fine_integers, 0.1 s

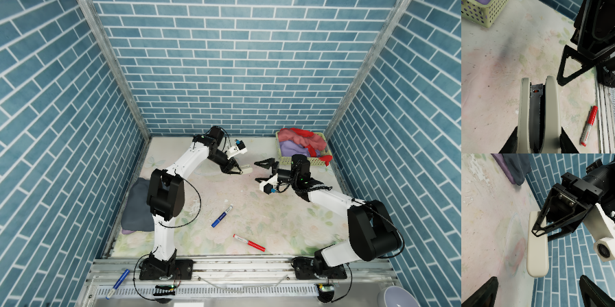R 344 -65 203, 36 90 -26, 36 12 92, 82. L 365 15 189, -9 -76 -65, -90 -21 38, 37. Camera -125 69 895, 64 -2 -77, -1 -100 2
34444,-6505,20337,8120,23121,18802,8241,36468,1513,18906,19354,-12842,4805,3658

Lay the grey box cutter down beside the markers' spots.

35121,-4671,19942,8179,23096,18794,8387,36468,1513,18906,19354,-12842,4805,0
